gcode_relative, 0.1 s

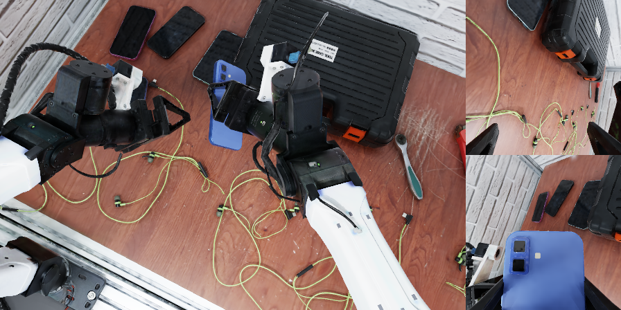R 410 120 197, 37 78 -50, 37 -62 -69, 72. L 336 213 132, 57 -47 -67, 31 -63 71, 94. Camera 149 1 758, 28 12 -95, 42 -91 1

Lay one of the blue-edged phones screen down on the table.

T1 G91 G1 X2.6 Y9.1 Z-22.5 A-7.0 B-3.7 C4.7 S31.0
T2 G91 G1 X2.4 Y17.8 Z-6.3 A6.4 B0.0 C0.2 S94.6
